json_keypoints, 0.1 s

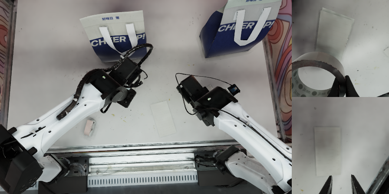R 195 -249 87, 11 -33 -94, -86 -51 8, 31. L 263 57 74, 11 -6 -99, -56 -83 -1, 11. Camera 128 -26 773, 17 0 -99, -4 -100 -1
{"right": {"points": [182.3, -209.5, 199.4, 217.1, -235.9, 84.7, 173.1, -261.9, 88.8]}, "left": {"points": [249.6, 64.2, 193.4, 254.2, 44.0, 74.2, 271.9, 70.0, 74.6]}}

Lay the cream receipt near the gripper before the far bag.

{"right": {"points": [182.1, -209.4, 199.4, 217.3, -235.8, 84.8, 172.8, -262.0, 88.8]}, "left": {"points": [251.2, 61.4, 195.7, 258.4, 44.9, 76.6, 269.9, 61.3, 76.7]}}
